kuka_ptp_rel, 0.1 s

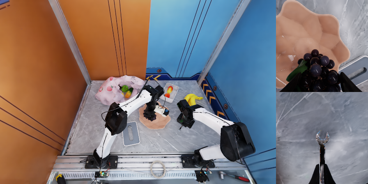R joints 16 82 47 -51 10 58, 237 -264 63, 14 -14 -98, -66 -75 1, 8. L joints -47 123 115 -78 11 67, 274 -29 136, -8 -15 -99, -91 41 1, 67. Camera -142 78 876, 65 -1 -76, -1 -100 0

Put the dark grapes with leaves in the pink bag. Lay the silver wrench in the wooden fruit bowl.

R: PTP_REL {A1 0.07, A2 -0.18, A3 -0.02, A4 -0.05, A5 0.07, A6 0.12}
R: GRIP(0.0)
L: PTP_REL {A1 -0.08, A2 0.13, A3 0.11, A4 -0.21, A5 -0.22, A6 -0.06}
L: GRIP(56.4)
